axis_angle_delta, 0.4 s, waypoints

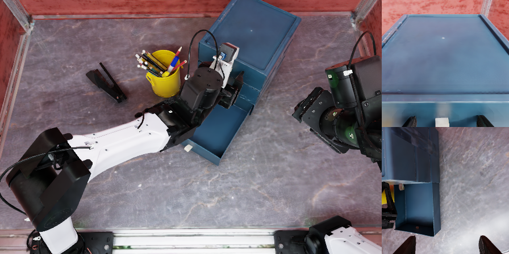R 232 -239 276, 50 4 -86, -53 -78 -34, 60. L 397 -92 196, 80 -51 -32, -54 -84 0, 55. Camera -18 0 822, 39 1 -92, -1 -100 -1

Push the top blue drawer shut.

right position: 0.1 0.0 0.1; rotation: -0.40 0.43 -0.81 0.2; gripper: 6.0
left position: -2.0 1.5 -0.5; rotation: 0.85 0.30 -0.44 0.8; gripper: 5.6
